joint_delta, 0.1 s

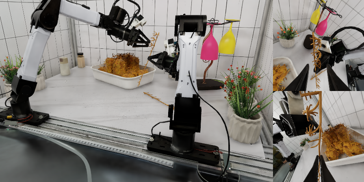R joints 8 124 57 80 -67 49, 427 -82 166, 24 97 7, 79 -16 -59, 3. L joints -27 117 99 -12 42 -9, 446 -56 236, 24 -89 -37, -79 -41 45, 41. Camera -503 -342 385, 87 31 -37, 34 -94 -1

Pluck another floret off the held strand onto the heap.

R500500500500500500497 L495512508510497492501
